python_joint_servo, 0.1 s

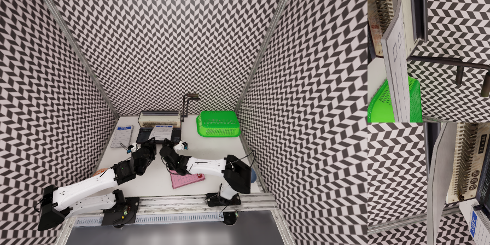R joints 65 89 54 16 47 110, 296 30 229, 94 26 -23, -25 4 -97, 2. L joints -60 59 44 -6 -46 -107, 266 96 274, 95 -20 -25, 26 -2 97, 30. Camera -126 -61 883, 65 -3 -76, -5 -100 0
right.servo_j([1.130, 1.556, 0.951, 0.271, 0.826, 1.923])
right.gripper.move(0.002)
left.servo_j([-1.049, 1.032, 0.774, -0.103, -0.806, -1.862])
left.gripper.move(0.030)

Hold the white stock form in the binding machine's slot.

right.servo_j([1.141, 1.571, 0.962, 0.247, 0.851, 1.919])
right.gripper.move(0.000)
left.servo_j([-1.046, 1.027, 0.769, -0.102, -0.801, -1.858])
